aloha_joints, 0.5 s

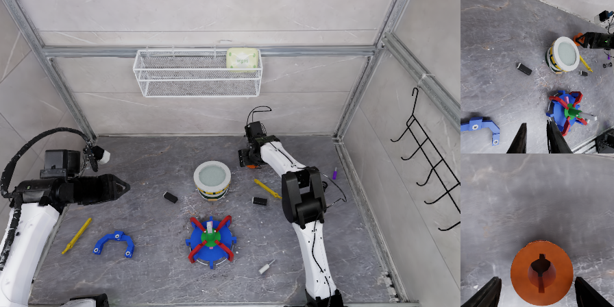R joints 17 138 116 -39 5 7, 562 -157 48, 47 5 -88, 13 -99 1, 76. L joints 4 68 71 -58 27 -7, 298 251 250, 53 -42 -73, -9 -89 45, 19. Camera -120 -51 885, 65 -1 -76, -2 -100 0
[0.066, 1.193, 1.240, -1.010, 0.472, -0.128, 0.21, 0.293, 2.407, 2.025, -0.681, 0.079, 0.123, 0.85]

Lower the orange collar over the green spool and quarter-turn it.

[0.066, 1.193, 1.240, -1.010, 0.470, -0.131, 0.20, 0.278, 2.460, 2.078, -0.648, 0.056, 0.085, 0.86]
